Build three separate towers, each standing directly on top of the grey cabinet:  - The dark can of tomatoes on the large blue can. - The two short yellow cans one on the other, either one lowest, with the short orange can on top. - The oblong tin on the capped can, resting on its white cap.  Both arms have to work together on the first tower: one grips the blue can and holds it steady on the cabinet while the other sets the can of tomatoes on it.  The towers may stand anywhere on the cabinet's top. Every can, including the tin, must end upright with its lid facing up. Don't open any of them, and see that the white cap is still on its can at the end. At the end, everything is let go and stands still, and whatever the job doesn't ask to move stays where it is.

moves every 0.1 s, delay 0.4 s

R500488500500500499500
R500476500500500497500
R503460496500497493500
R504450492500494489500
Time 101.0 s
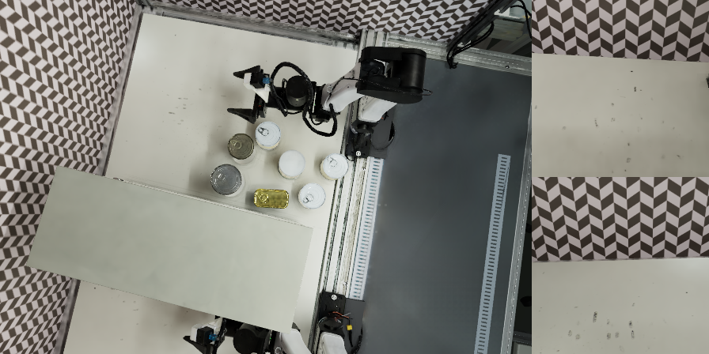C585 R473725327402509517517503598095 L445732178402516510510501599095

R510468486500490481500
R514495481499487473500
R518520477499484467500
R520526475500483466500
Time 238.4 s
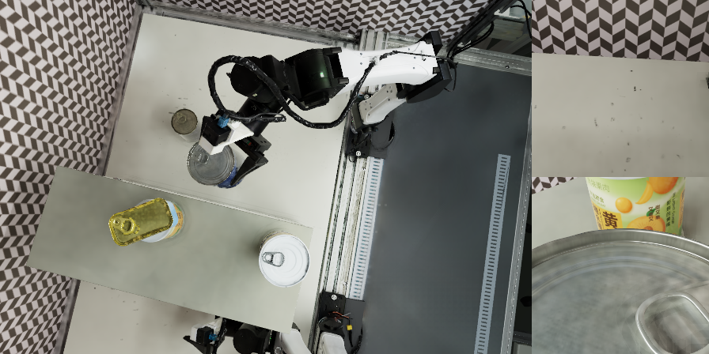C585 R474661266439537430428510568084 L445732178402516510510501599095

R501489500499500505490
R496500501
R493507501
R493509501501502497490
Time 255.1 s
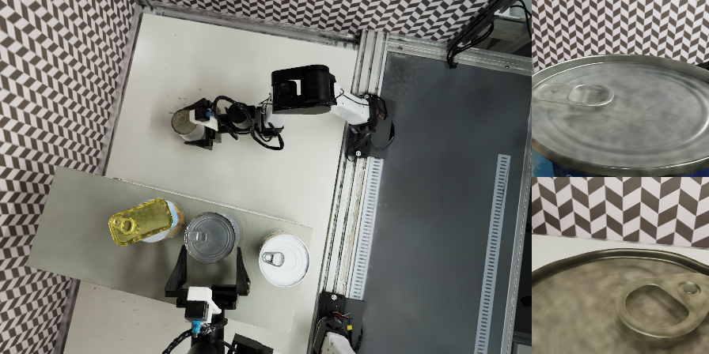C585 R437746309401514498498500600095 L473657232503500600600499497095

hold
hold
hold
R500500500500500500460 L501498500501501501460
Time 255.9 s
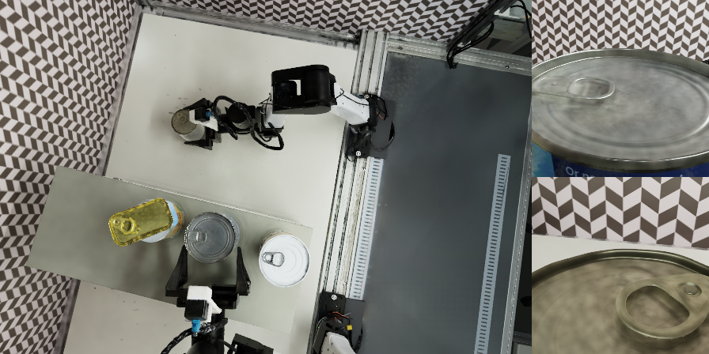C585 R437746309401514498498500600077 L474658232504501600600498496078

R500500499500500500460 L499499500501500500460
R500488500
R501477500
R501462499
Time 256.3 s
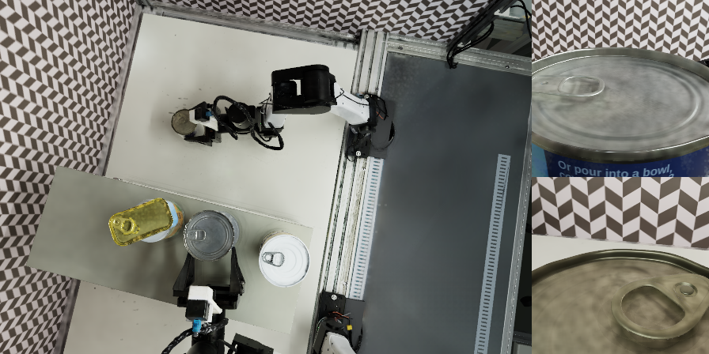C585 R437746309401514498498500600073 L474657232504500600600498496071

R502448498
R502438497500499503490
R504426494500498507490
R505417490499496511490
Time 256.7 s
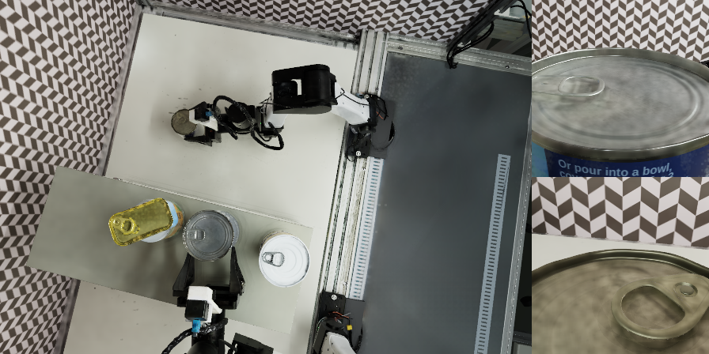C585 R437746309401517498498500600073 L474657232504500600600498496071

R503426490499496513490
R504424487499495514490
R502437488499496513490
R505430484499495512490
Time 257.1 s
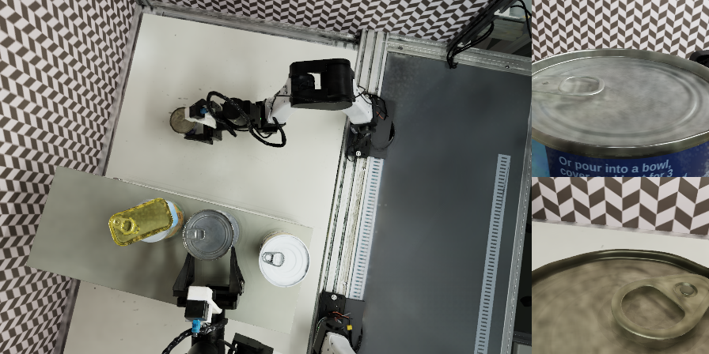C585 R438739309403526498498500600073 L474657232504500600600498496071

R506417480499493515490
R504419483499494516490
R501424487499495518490
R501421486499495518490
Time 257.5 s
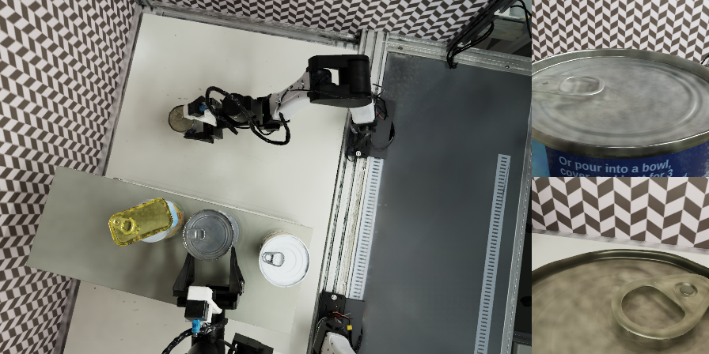C585 R440734307404528495495500600073 L474657232504500600600498496071

R500430488499496516490
R503416484499494517490
R500415486499495520490
R499419488499496520490
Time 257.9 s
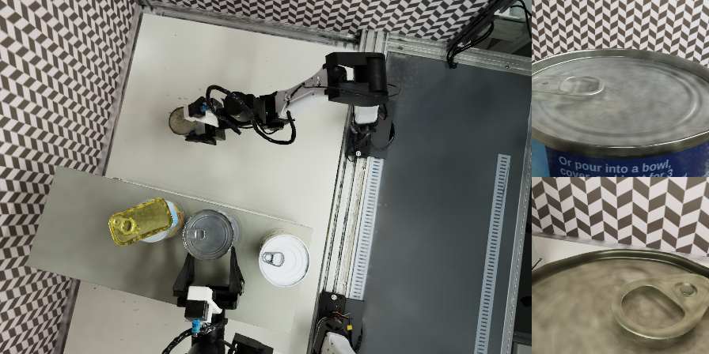C585 R442728305405529492491501600073 L474657232504500600600498496071

R498428491499497520490
R502424487498495518490
R502426488498496518490
R501424489498496519490
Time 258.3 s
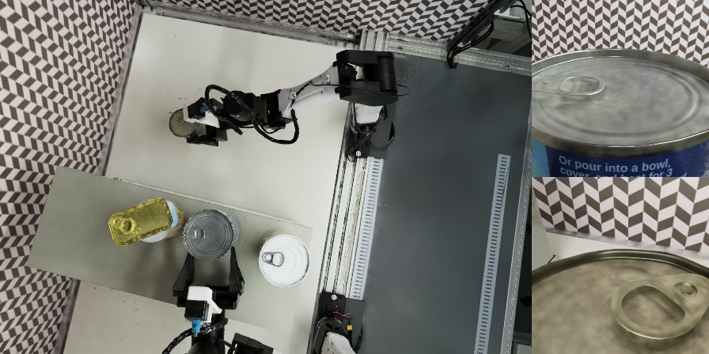C585 R443722302405529489488501599073 L474657232504500600600498496070

R499425491498497521490
R502416487498495520490
R502420488498496519490
R502420488498496520490
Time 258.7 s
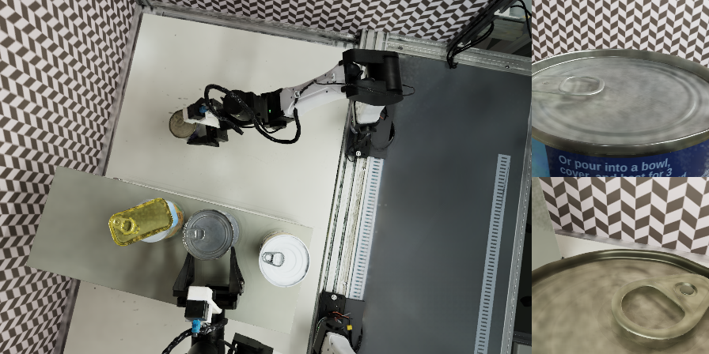C585 R444721301406531487487501599073 L474657232504500600600498496070

R500424491498497521490
R500432493498498520490
R504421488498496519490
R504421488498496519490
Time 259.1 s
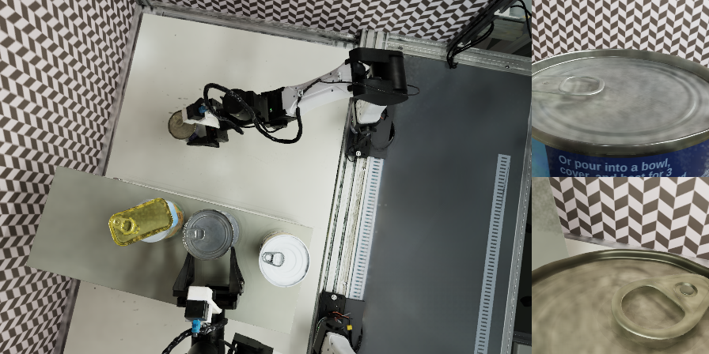C585 R445718300406531485485502599073 L474657232504500600600498496070

R503425489498496519490
R506425487498495517490
R510427484499494514490
R510434486499494513490
